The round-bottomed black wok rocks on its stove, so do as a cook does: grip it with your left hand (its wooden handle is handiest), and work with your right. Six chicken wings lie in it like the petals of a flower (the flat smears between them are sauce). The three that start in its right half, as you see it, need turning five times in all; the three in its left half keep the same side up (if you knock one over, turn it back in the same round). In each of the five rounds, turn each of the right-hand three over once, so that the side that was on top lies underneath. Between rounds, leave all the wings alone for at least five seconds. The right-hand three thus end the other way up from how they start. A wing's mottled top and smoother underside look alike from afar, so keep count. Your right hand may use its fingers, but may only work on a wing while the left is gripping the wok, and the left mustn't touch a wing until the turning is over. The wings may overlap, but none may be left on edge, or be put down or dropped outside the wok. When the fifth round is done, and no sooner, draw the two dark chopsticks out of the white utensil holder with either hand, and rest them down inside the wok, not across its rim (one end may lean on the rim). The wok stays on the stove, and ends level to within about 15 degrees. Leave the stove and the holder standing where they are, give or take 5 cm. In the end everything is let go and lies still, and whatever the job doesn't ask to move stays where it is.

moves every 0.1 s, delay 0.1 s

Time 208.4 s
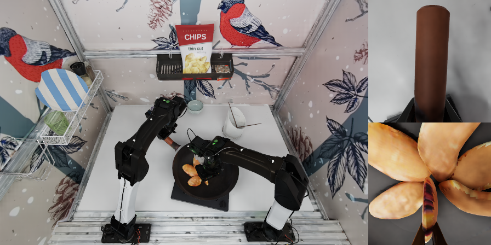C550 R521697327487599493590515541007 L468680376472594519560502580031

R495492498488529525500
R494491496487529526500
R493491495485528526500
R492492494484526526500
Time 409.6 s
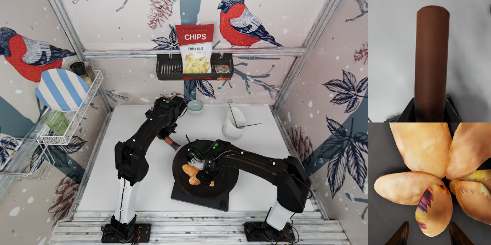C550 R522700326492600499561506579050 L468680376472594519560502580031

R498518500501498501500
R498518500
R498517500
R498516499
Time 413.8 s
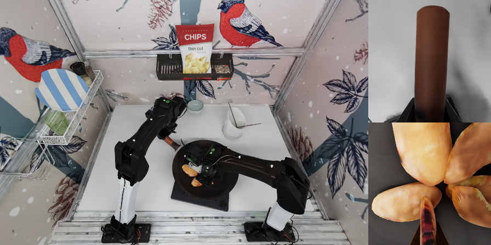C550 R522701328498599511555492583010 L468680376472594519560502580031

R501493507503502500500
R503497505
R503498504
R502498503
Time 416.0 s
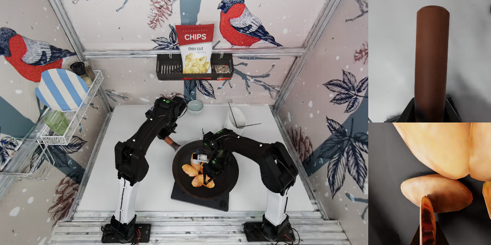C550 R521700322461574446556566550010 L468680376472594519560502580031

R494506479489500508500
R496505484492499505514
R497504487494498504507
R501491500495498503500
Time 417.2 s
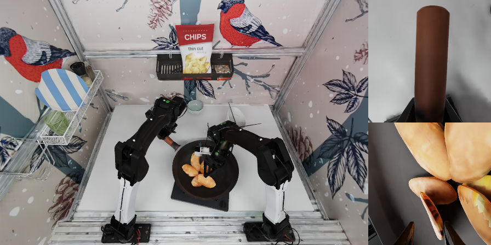C550 R523696330457572445552569550044 L468680376472594519560502580031

R507479507532476499500
R509483515536471497500
R511490522538468495500
R512499525538466491500
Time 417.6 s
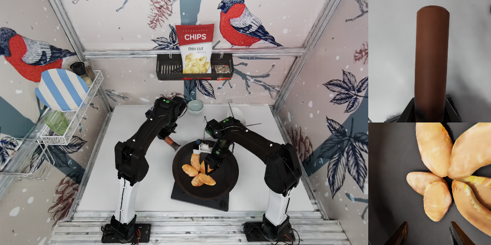C550 R525690332468586460543551575052 L468680376472594519560502580031

R513503527537464488500
R512506527536464486500
R511510526534464484500
R510515520530466482500
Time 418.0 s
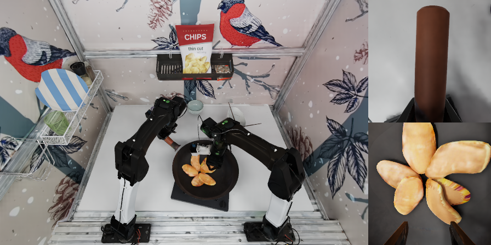C550 R529691341489599491515510598052 L468680376472594519560502580031

R508518517526468481500
R504513512518477487500
R502506508511485493500
R500500505506492497500
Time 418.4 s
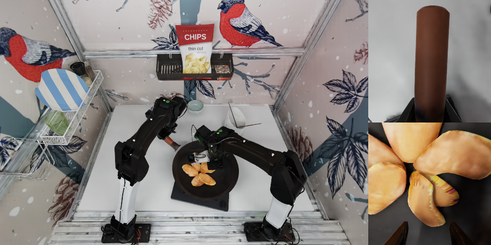C550 R532696345504599511490489599052 L468680376472594519560502580031

R500499500503494499500
R499500497501495500500
R499501495500496500500
R499501495500497500500
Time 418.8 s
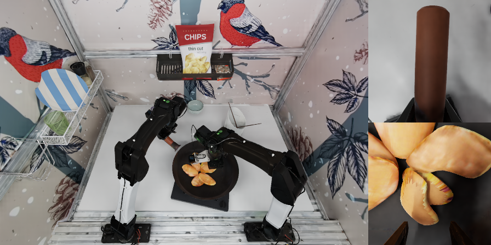C550 R533696347506598516485485598052 L468680376472594519560502580031

R499501495
R499501497
hold
hold
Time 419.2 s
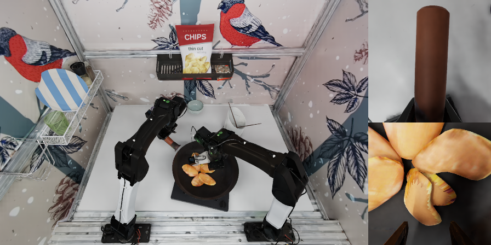C550 R532696346506598517482485597052 L468680376472594519560502580031

hold
R500501504497490500494
R500501508495479499494
R500501508495481499488
R499502508496488500488
R499508507497494500492
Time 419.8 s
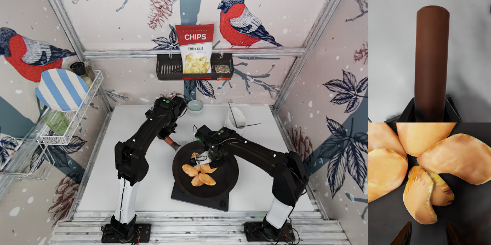C550 R532695347504599517468486594040 L468680376472594519560502580031

R500514506497497500500
R502518507497499500500
R503522506496500499500
R504524505496501499500
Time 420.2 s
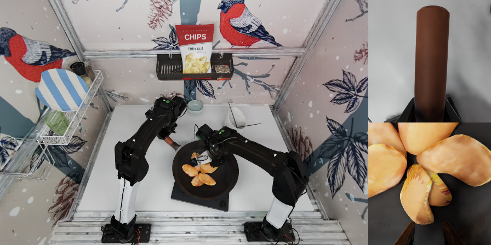C550 R533696348503599517464485592035 L468680376472594519560502580031

R503524506496501499500
R503522505496501500500
R503520505497501500500
R503519504497501499500
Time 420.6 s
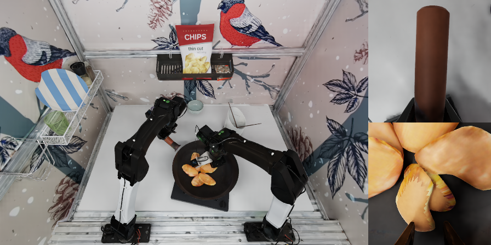C550 R533699349503599516463486592035 L468680376472594519560502580031

R503518503497501499500
R503517503497502499500
R503516503497502499500
R503516503497502499500
R503516503496502499500
R503516503497502499500
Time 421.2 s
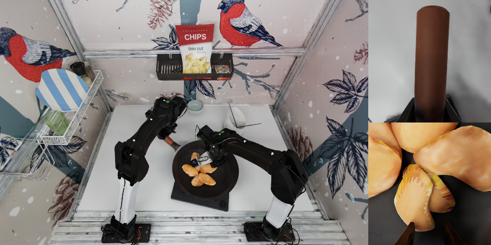C550 R533700349502599516463486592035 L468680376472594519560502580031

R503516502497502498500
R503516502497501498500
R503516502497501498500
R503516502497501498500
R503516502497501498500
R503516502497502498500
R501503500497502498500
R498490498497502498500
R495494492492502502500
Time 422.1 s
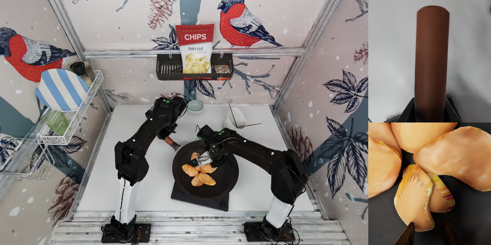C550 R533699349502599516463486592035 L468680376472594519560502580031

R491499487488502506500
R494505487488502505500
R496507490490502503500
R500512496493502501500
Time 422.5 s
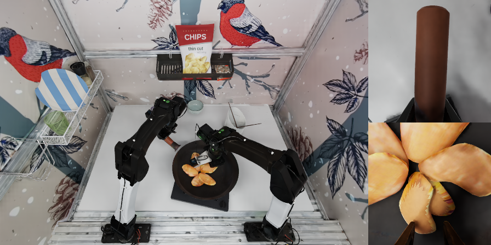C550 R531699347497599510463490592035 L468680376472594519560502580031

R502515499495502501500
R503517501496502500500
R502518501497502500500
R503518501497502500500
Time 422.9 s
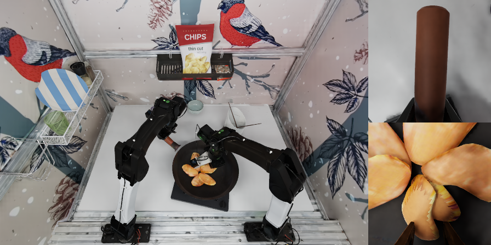C550 R531701347496600507464492593035 L468680376472594519560502580031

R503519501497501499500
R503519501497501499500
R503519501496501498500
R503518501496501498500
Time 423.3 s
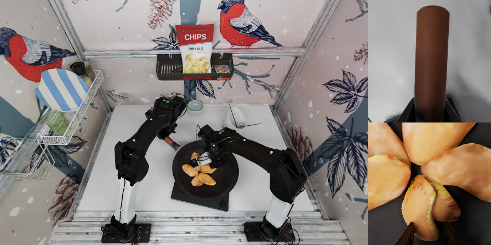C550 R531701347495600507464491593035 L468680376472594519560502580031

R503518501496501498500
R503518501496501498500
R503518501497501498500
R503518501497501498500
R503518501497501498500
R503518501497502498500
R503518501496502498500
R503518501496501498500
R503518501496501498500
R503518501497501498500
R502513501485504495504
R501508500474506492500
R502509499468508490500
R504509496469508490500
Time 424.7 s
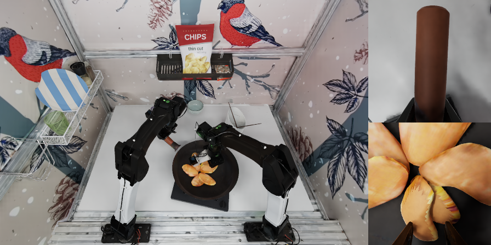C550 R531701348499600494467505594039 L468680376472594519560502580031

R506510494477506492494
R506510493483505494494
R507511493490503496488
R506512495494503497490
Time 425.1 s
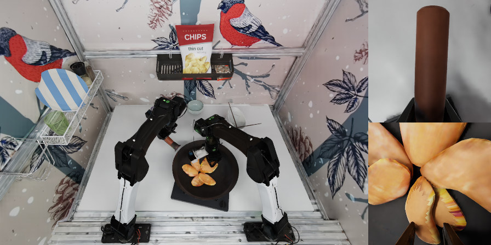C550 R531702347504596474472526592032 L468680376472594519560502580031

R505513497496502497488
R504513499496502497488
R504511499496502497488
R504510498496502497494
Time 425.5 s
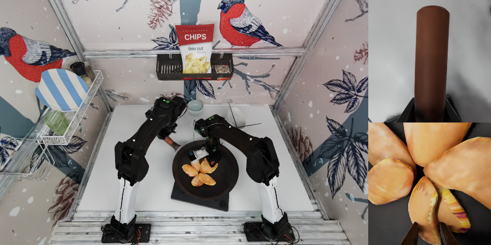C550 R531702346504596472472528592026 L468680376472594519560502580031

R503504497496502497494
R502499496496502497494
R501491495498502499504
R499483493500502500500
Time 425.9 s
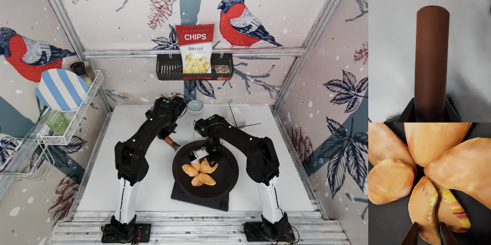C550 R531702346504596472472528592025 L468680376472594519560502580031

R500484494
R501484495
R501485495
R501486495
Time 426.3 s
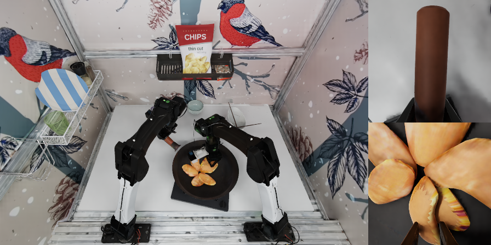C550 R531701346503596473473527592025 L468680376472594519560502580031

R501486495
R501486495
R501487495
R501490495
R500495496
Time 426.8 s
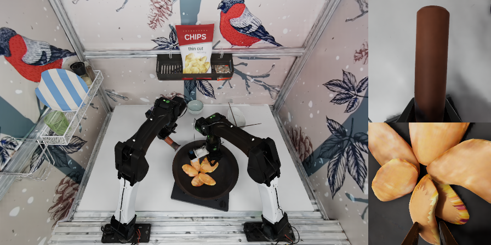C550 R531698346503596473474527593024 L468680376472594519560502580031

R500500497
R499502499
R499502500499500500504
R499502501
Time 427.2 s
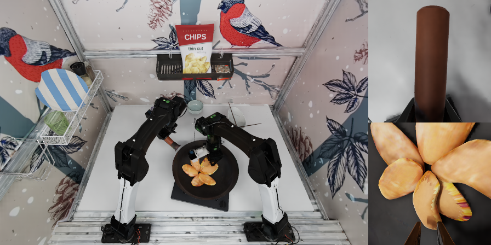C550 R531697345504596472474528593018 L468680376472594519560502580031

R499502501499500500504
R500500500500500500504
R500500500
R500500500500500500504
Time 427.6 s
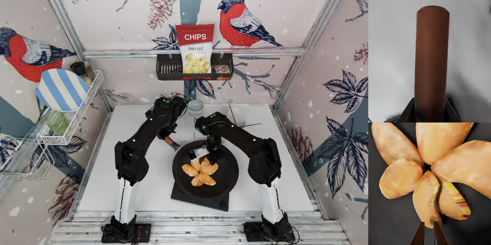C550 R531696345503596473474527593009 L468680376472594519560502580031

hold
R500500500500500500504
R500500500500500500504
R500501500500500500504
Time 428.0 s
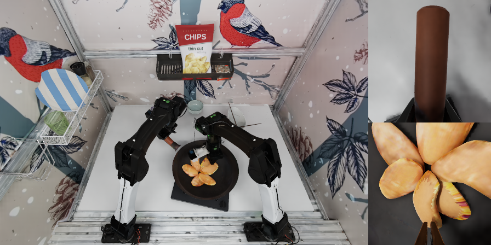C550 R531696345503596473474527593003 L468680376472594519560502580031

R500500500500500500504
hold
R502497496510492500540
R503493493520483501540
R504500495529476500540
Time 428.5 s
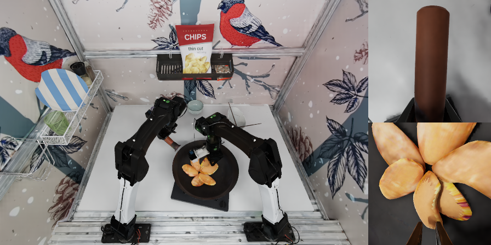C550 R532696343505597475472525593028 L468680376472594519560502580031

R501506506535472500524
R499511517528480500516
R497511523519488500505
R495507524512494500500
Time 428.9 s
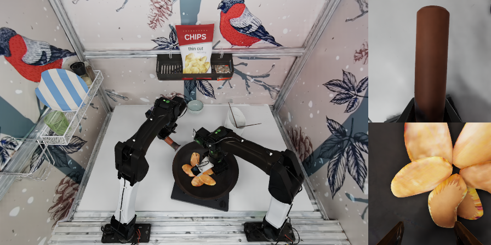C550 R533696338507600500451504587063 L468680376472594519560502580031

R498505517508497500500
R500505511505498499500
R501505509504498499500
R502505506503499499500
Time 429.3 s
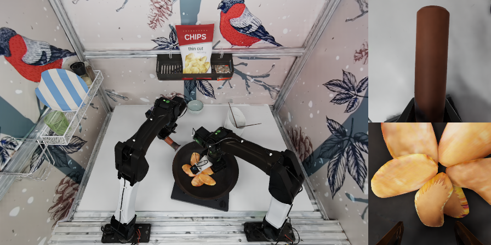C550 R532697342506600506449498586064 L468680376472594519560502580031

R502504504
R501502502
hold
hold
